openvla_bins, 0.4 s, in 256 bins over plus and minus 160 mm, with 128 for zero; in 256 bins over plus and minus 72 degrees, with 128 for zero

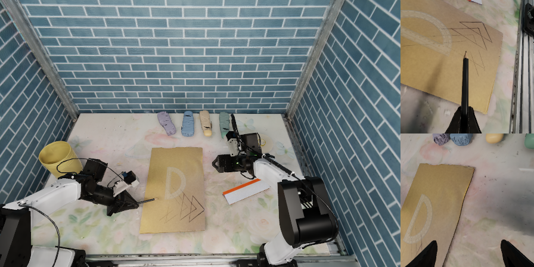R 89 120 911, -52 12 85, 85 0 52, 75. L -234 257 807, 75 42 51, 33 44 -84, 7. Camera 862, 1 -66 -75

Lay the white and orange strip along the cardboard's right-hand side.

158 142 117 97 162 162 206 155 121 120 89 105 120 0
